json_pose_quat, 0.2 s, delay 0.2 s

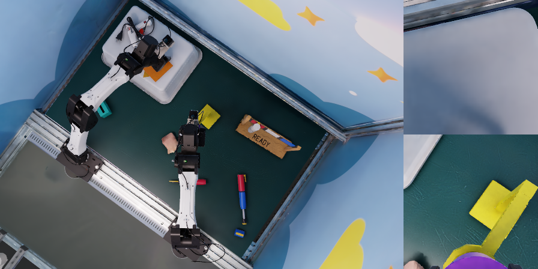R 394 -48 184, 52 28 -81, 49 -87 1, 50. L 576 238 143, 59 -14 -79, -24 -97 -1, 47. Camera 313 -144 1471, 6 4 -100, 58 -81 0
{"right": {"position": [0.394, -0.048, 0.184], "rotation": [0.071, -0.920, -0.241, -0.302], "gripper": 0.050}, "left": {"position": [0.576, 0.238, 0.143], "rotation": [0.034, 0.940, -0.117, 0.319], "gripper": 0.047}}

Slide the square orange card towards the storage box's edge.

{"right": {"gripper": 0.044}, "left": {"position": [0.524, 0.238, 0.131], "rotation": [0.058, 0.943, -0.204, 0.255], "gripper": 0.046}}
